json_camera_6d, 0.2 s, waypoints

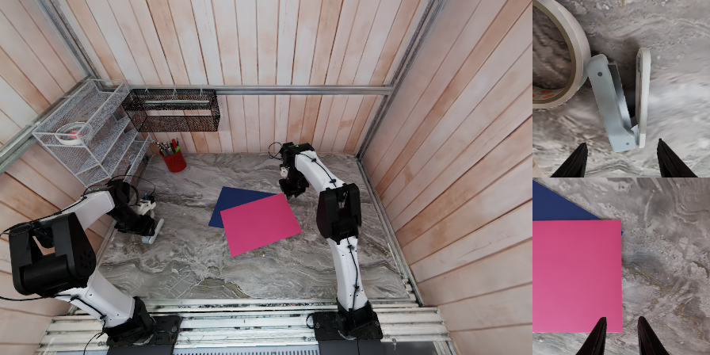R 106 77 860, 0 65 76, 95 -25 21, 31. L -467 207 795, 0 61 79, 98 14 -10, 63. Camera 800, 0 -64 -77
{"right": {"position": [0.106, 0.077, 0.860], "rotation": [-0.326, -0.721, 0.612, 0.945, -0.250, 0.209], "gripper": 0.031}, "left": {"position": [-0.467, 0.207, 0.795], "rotation": [0.173, -0.781, 0.600, 0.985, 0.138, -0.105], "gripper": 0.063}}

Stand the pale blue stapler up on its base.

{"right": {"position": [0.106, 0.077, 0.860], "rotation": [-0.326, -0.720, 0.613, 0.945, -0.250, 0.209], "gripper": 0.030}, "left": {"position": [-0.465, 0.227, 0.800], "rotation": [0.172, -0.754, 0.634, 0.985, 0.133, -0.109], "gripper": 0.062}}
